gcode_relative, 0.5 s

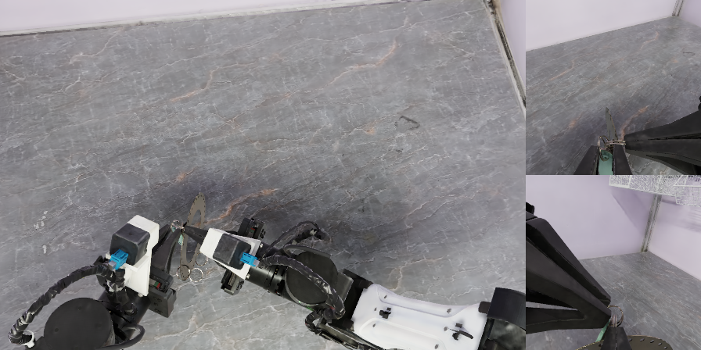R 247 90 174, 50 86 -1, 86 -50 12, 2. L 244 123 184, 81 -46 -37, -50 -87 -1, 9. Camera 127 3 741, 33 -3 -94, -11 -99 0

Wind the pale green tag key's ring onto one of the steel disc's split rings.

T1 G91 G1 X-0.1 Y-0.2 Z-1.8 A0.0 B0.0 C0.0 S0.0
T2 G91 G1 X0.5 Y-0.4 Z0.2 A-0.3 B0.2 C0.0 S1.8
